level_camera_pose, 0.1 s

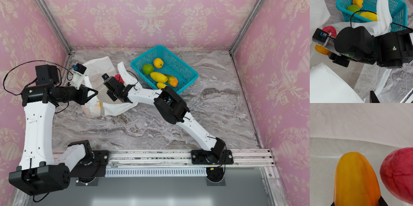R -234 841 551, -42 67 61, 74 -14 66, 40. L -257 613 390, 54 67 51, 81 -25 -53, 20. Camera 872, 1 88 48, 100 -1 0
R441710388458567561574486566040 L436653347554567551581475447020

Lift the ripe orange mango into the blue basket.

R444699385458569559574488567035 L436653347554567551581475447011
